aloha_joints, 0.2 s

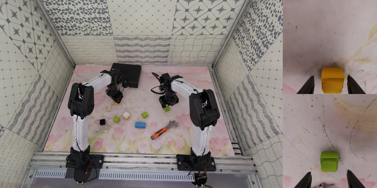R joints 22 111 83 -61 1 0, 333 -172 50, -1 0 -100, 37 -93 0, 58. L joints -19 125 98 -63 -1 25, 394 176 23, -1 1 -100, -68 -73 1, 54. Camera -160 -33 898, 57 3 -82, 2 -100 -2
[-0.324, 2.188, 1.707, -1.095, -0.024, 0.430, 0.57, 0.379, 1.938, 1.442, -1.071, 0.009, -0.007, 0.62]

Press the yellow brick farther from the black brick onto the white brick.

[-0.326, 2.182, 1.677, -1.072, -0.025, 0.437, 0.58, 0.379, 1.938, 1.442, -1.071, 0.009, -0.007, 0.62]
